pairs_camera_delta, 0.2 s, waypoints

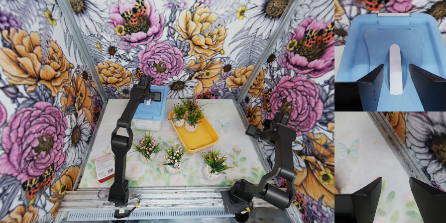R 529 148 802, 24 25 94, 86 39 -32, 43. L -128 -99 951, 4 -4 100, 100 8 -4, 39. Camera 882, 2 -65 -76

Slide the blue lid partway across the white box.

R: position x=+0 y=+0 z=+0 rotation rx=+0.0 ry=+0.1 rz=-0.1 grip=-1 | L: position x=+0 y=+6 z=+19 rotation rx=+0.3 ry=+0.0 rz=+0.0 grip=+1
